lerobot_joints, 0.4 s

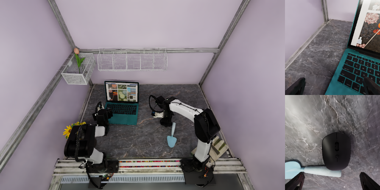R joints 33 108 79 -65 8 -40, 291 -143 73, 2 -13 -99, 95 -29 6, 91. L joints 1 88 22 42 -22 -5, 375 369 92, 84 38 -40, 38 -92 -8, 91. Camera -122 51 900, 63 -1 -78, -1 -100 0
{"right_j1.pos": 33.1, "right_j2.pos": 108.0, "right_j3.pos": 79.5, "right_j4.pos": -64.8, "right_j5.pos": 7.9, "right_j6.pos": -40.4, "right_grip.pos": 100, "left_j1.pos": 0.5, "left_j2.pos": 88.3, "left_j3.pos": 22.0, "left_j4.pos": 41.8, "left_j5.pos": -21.9, "left_j6.pos": -4.6, "left_grip.pos": 100}

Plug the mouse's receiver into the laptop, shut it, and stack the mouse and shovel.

{"right_j1.pos": 30.8, "right_j2.pos": 109.8, "right_j3.pos": 70.7, "right_j4.pos": -52.0, "right_j5.pos": 7.6, "right_j6.pos": -45.0, "right_grip.pos": 100, "left_j1.pos": 0.5, "left_j2.pos": 88.3, "left_j3.pos": 22.0, "left_j4.pos": 41.8, "left_j5.pos": -21.9, "left_j6.pos": -4.6, "left_grip.pos": 100}
